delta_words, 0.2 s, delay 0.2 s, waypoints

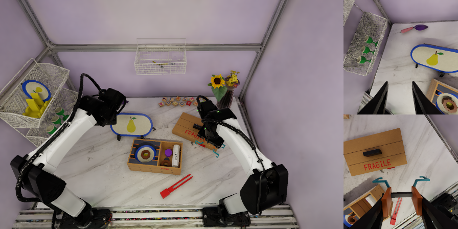R 187 687 411, 18 95 24, 80 0 -61, 62. L -311 608 473, -45 75 49, 89 34 29, 43. Camera 881, 0 77 63, 100 0 0

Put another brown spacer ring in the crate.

R right 0 tipaway 0 close 1 L right 108 down 74 near 49 tipnear 24 cw 29 tipright 9 open 10
